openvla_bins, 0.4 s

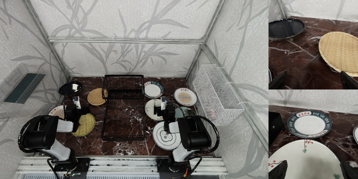R 204 118 954, -10 -46 88, 99 -12 5, 95. L -400 117 951, -11 -44 89, 99 -12 6, 95. Camera 883, 1 -64 -77

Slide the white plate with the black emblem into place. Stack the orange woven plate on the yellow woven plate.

121 143 113 108 129 123 169 131 122 133 110 156 105 120
